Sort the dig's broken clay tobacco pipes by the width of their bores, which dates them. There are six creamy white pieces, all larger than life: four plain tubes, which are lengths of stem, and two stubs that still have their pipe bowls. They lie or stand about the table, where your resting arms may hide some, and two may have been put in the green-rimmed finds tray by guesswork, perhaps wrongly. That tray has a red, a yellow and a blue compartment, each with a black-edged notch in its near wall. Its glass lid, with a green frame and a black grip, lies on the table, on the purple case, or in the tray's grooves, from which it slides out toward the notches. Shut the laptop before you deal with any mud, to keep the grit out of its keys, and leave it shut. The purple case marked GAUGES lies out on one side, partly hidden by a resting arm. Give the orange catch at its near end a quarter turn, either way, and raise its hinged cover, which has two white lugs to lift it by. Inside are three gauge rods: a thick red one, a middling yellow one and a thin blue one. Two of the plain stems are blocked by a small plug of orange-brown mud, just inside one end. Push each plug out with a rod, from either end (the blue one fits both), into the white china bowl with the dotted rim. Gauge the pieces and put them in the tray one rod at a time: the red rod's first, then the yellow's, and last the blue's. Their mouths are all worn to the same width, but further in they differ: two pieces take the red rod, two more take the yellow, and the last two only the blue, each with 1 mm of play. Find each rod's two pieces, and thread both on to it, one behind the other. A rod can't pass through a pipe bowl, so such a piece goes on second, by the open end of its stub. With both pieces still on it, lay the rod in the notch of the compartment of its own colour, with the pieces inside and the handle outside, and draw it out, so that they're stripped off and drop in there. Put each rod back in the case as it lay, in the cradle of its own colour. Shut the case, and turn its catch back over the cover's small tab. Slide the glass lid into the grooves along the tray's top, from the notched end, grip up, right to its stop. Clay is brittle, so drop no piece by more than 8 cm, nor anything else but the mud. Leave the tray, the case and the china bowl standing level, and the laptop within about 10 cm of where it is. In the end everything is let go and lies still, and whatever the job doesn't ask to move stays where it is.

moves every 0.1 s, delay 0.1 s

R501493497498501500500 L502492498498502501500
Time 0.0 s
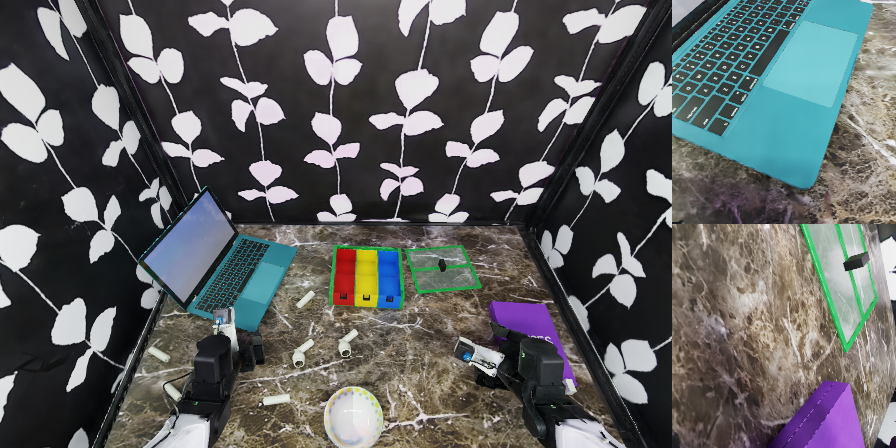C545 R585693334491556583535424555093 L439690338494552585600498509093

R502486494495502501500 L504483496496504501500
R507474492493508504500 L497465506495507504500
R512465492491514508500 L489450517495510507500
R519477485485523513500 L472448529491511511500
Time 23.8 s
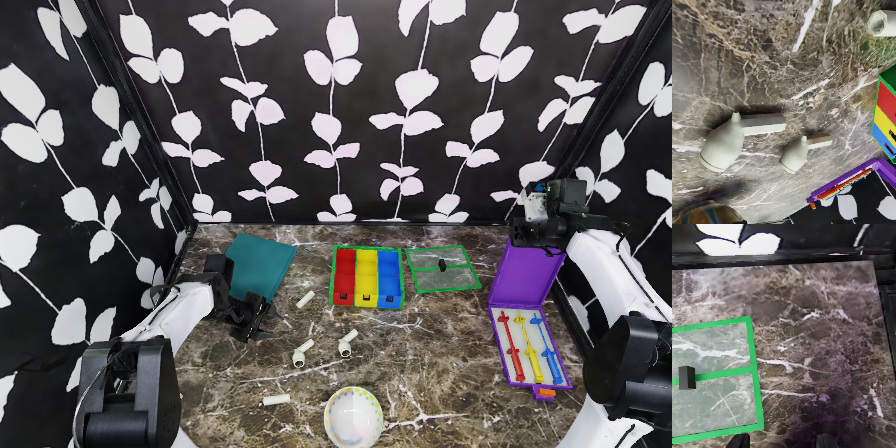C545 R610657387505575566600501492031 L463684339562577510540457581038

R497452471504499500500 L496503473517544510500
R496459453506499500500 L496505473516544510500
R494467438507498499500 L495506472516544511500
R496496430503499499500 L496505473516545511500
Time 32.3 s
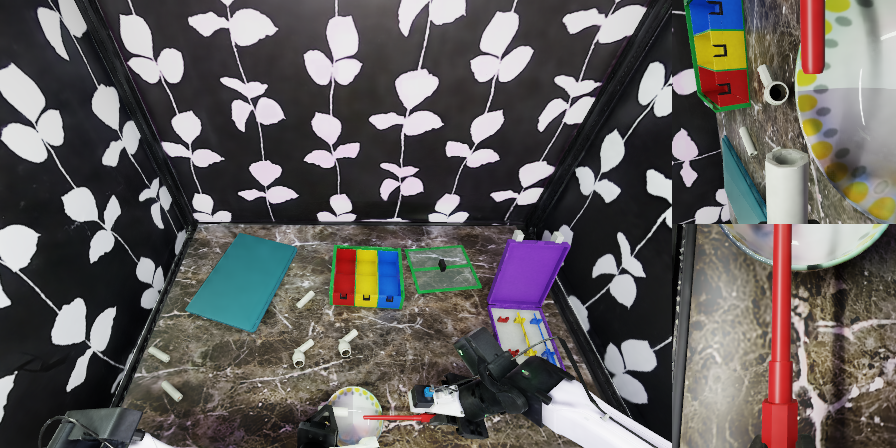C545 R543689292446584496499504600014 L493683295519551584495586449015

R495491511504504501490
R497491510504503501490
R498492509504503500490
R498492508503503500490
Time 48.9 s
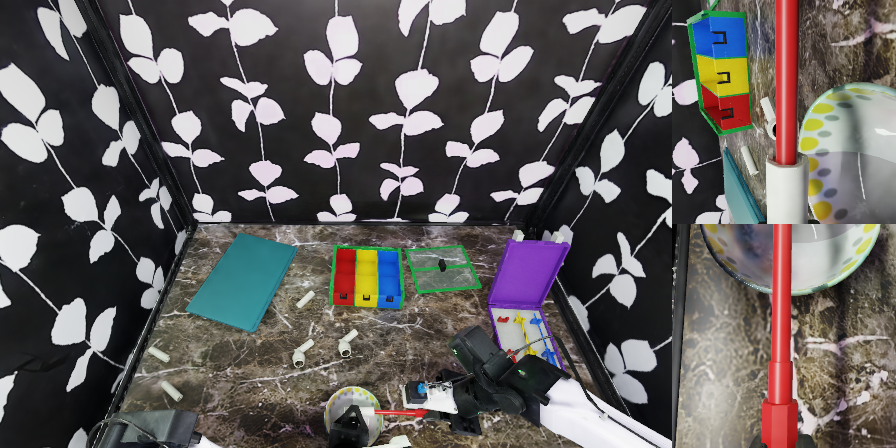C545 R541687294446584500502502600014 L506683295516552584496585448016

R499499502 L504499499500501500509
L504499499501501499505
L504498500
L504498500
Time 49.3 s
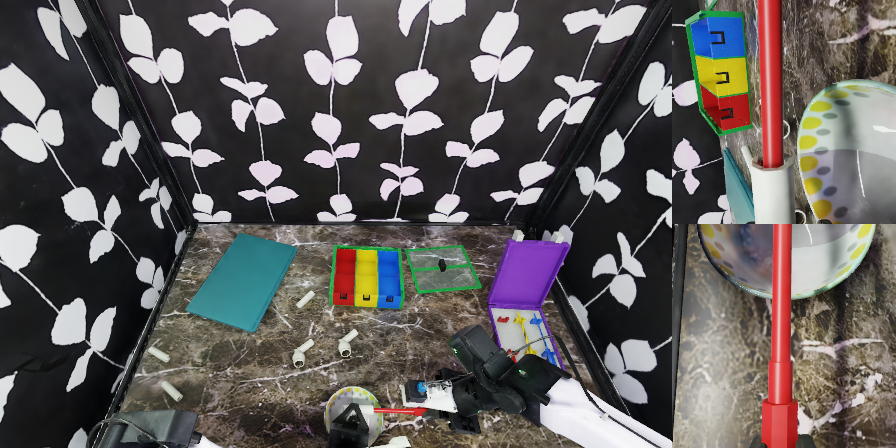C545 R541686294445584500502501600014 L506684295516552584494585448026

L503499500
L503499500
L503499500
hold
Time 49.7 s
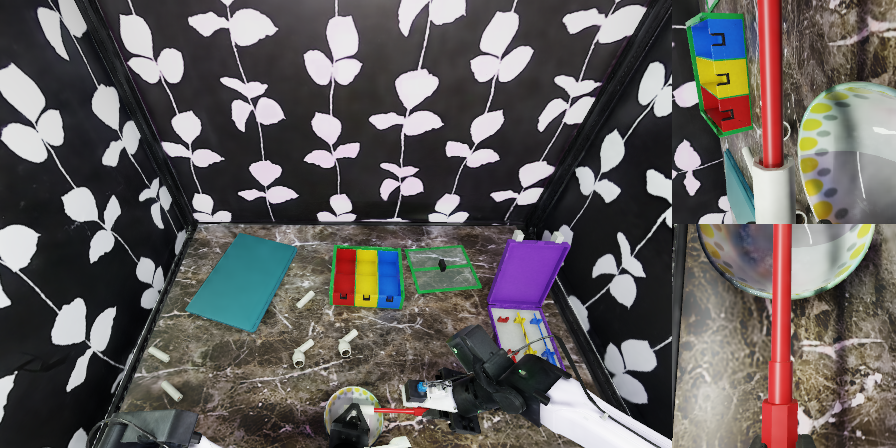C545 R541686294445584501502501600014 L506683295517552584494585448026

hold
hold
hold
R500501498
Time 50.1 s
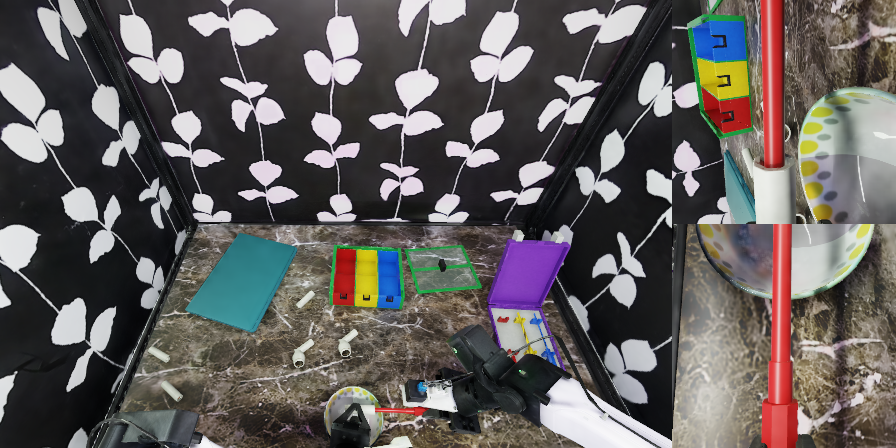C545 R541686294445584501502500600014 L507683295517552584495586448026

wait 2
R501501499
R501502499
R500502498
R501502498
R501502499
R501502499
R500501499
R501501499
R501501499
R501501498 L500498501500499502500
L500496503500499503500
L500495503
L501495502
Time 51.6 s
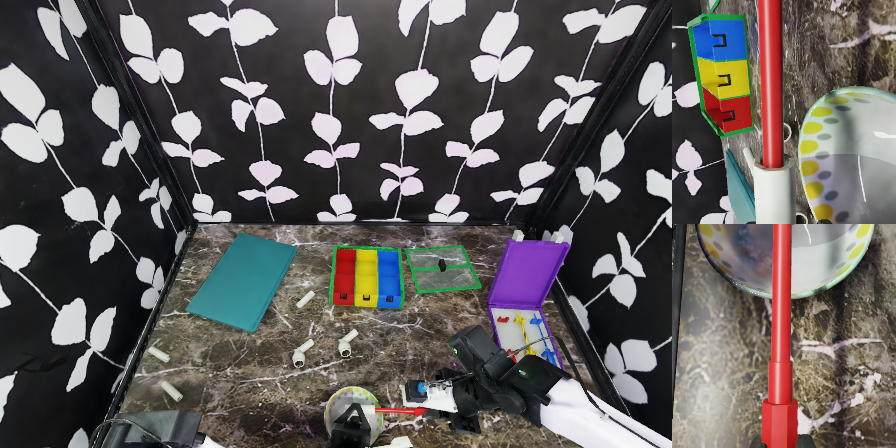C545 R541686294445584501502500600014 L507684295516552584494586449026

L501496502500500501495
L501496501500500500495
L501496501500500500494
L501496501500500500494
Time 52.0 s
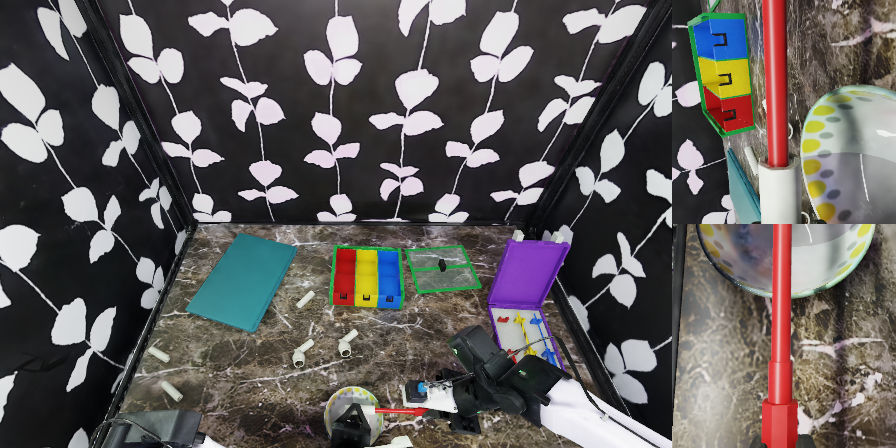C545 R541686294445584501502500600014 L507683295516551584493586449021

L501496501500500500494
L501497501500500500494
L501498501500500500494
L500499500500500500495
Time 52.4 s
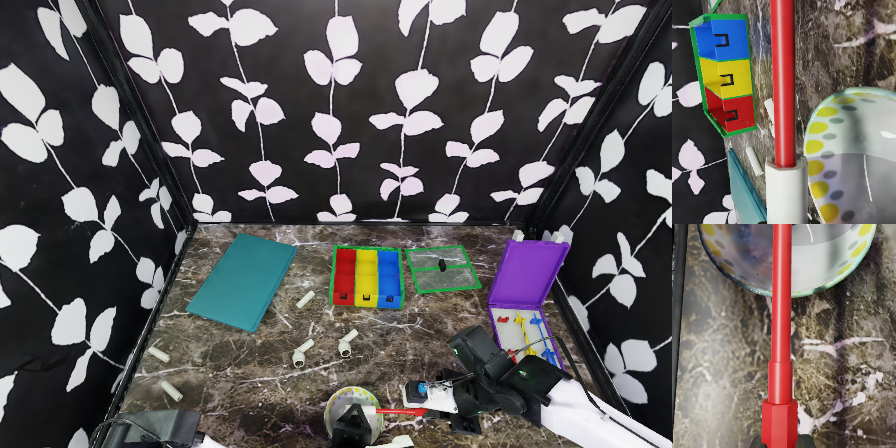C545 R541686294445584501502501600014 L507683295516551584493586449016

L500499500500500499507
hold
hold
hold
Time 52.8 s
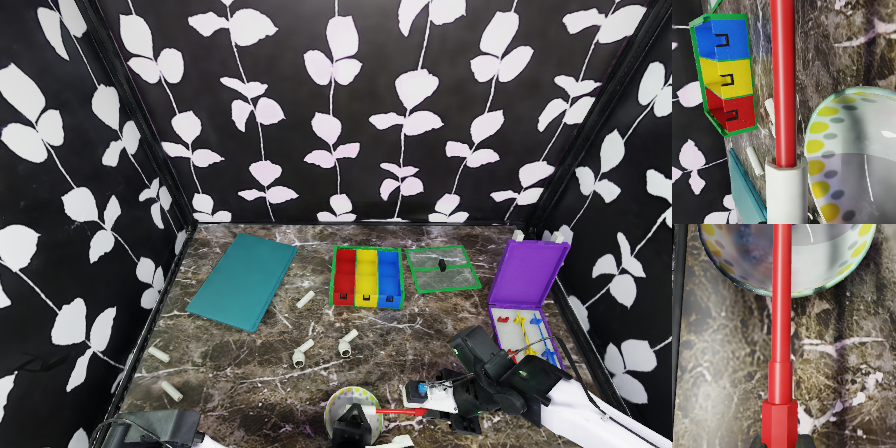C545 R541686294445584501502500600014 L507682295515551584493586449016

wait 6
L506500500
L513501500500501499500
L519501500
L524502500500501498500
L526502500500501497500
L526502500500501496500
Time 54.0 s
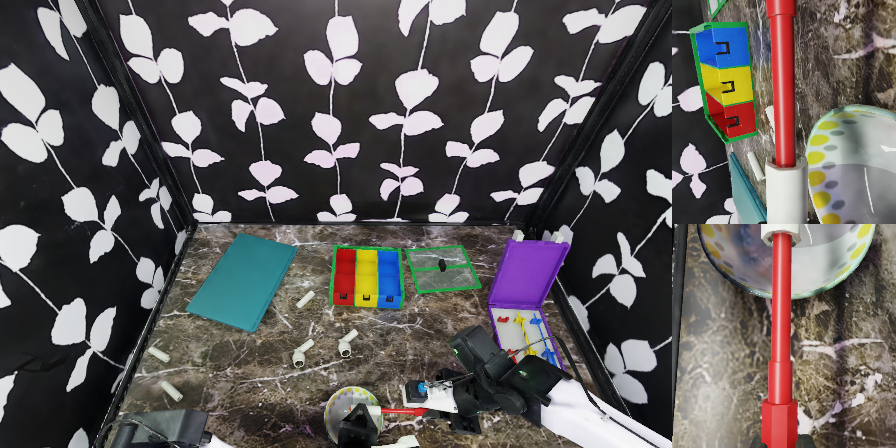C545 R541686294445583501502500600014 L510683295516552584492586449016

L525502500500501496500
L526502500500501496500
L521502500500501497500
L516502500500501497500
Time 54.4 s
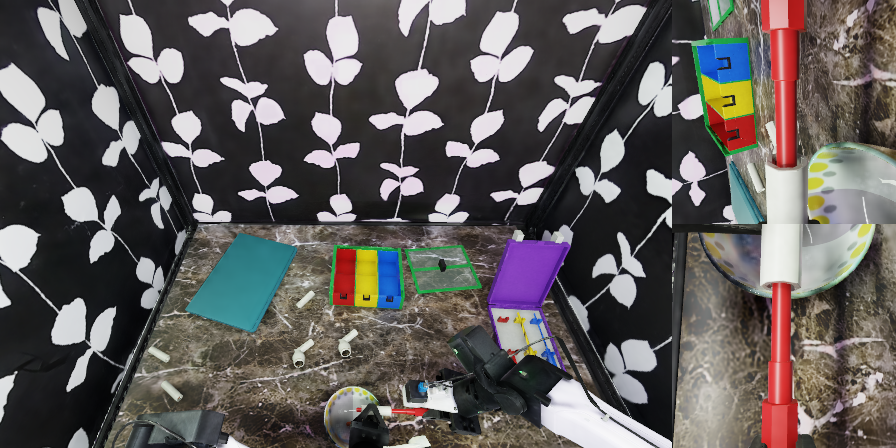C545 R541686294445584501502501600014 L515683295517552584493586449016

L512501500500501497500
L511501500500501497500
L511501500500500497500
L510501499500500497500
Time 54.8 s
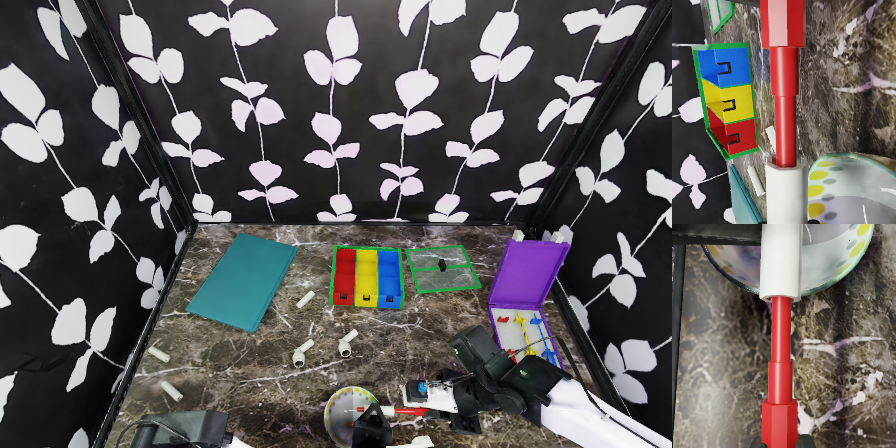C545 R541686294445584501503501600014 L516683295518552584493586449016

L509501499
L506500500
L503500500
L502499500
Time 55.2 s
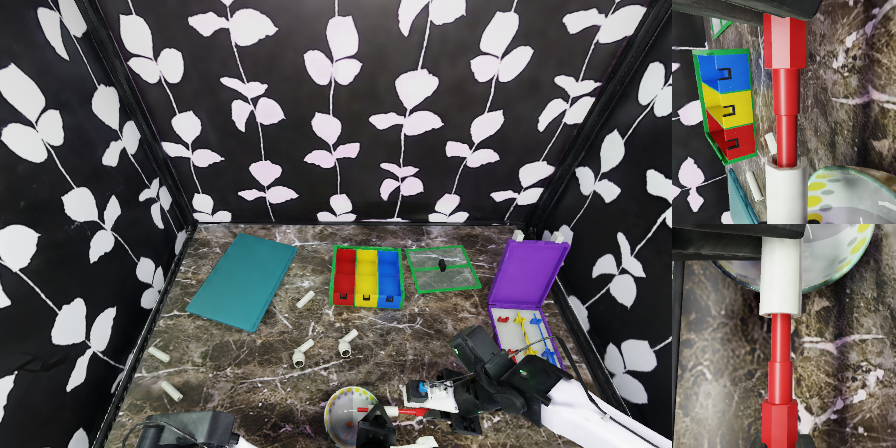C545 R541687294446584501503501600014 L518684295518551584494586449016

R498499501
hold
R499499501
R499499501
hold
L501499500500500499520
L501499500500500499520
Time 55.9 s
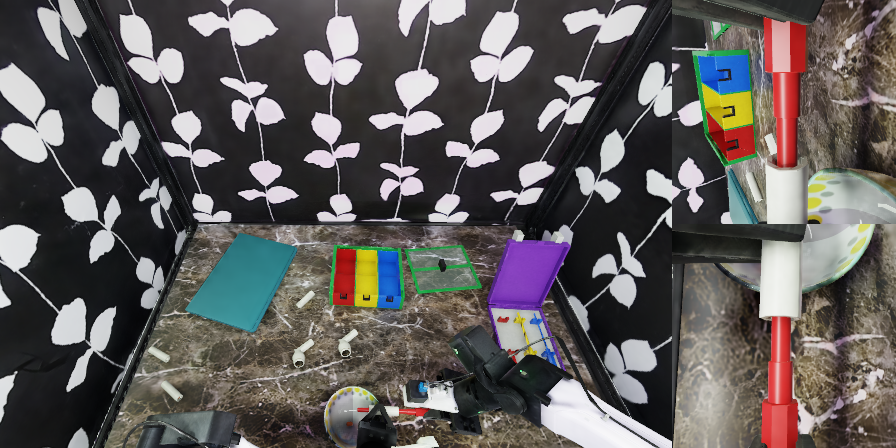C545 R541687294446584500502501600014 L519683295519551584495586449020

L499501500500500500513
R499499501 L494504500500500503500
R499499501 L493504500500500504500
L493504500500500504500
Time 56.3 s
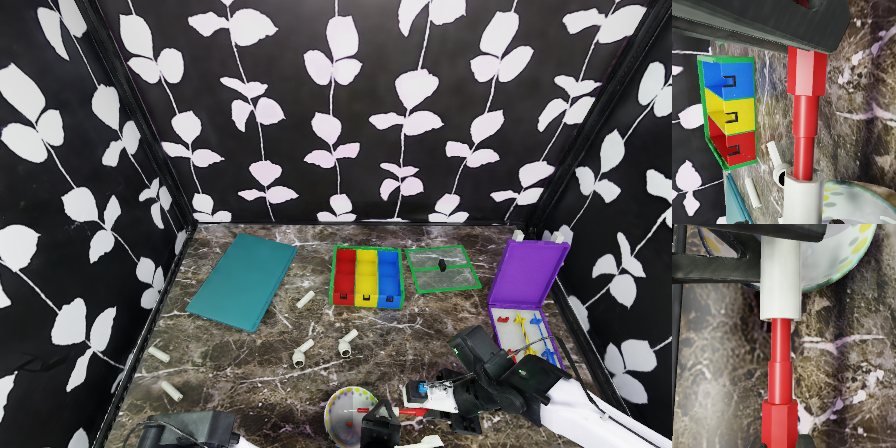C545 R541687294446584500502501600014 L521682295521551584498586449036

L493504500500500504500
L494504500500500503500
L489498490500498502500
L484492481500496500500
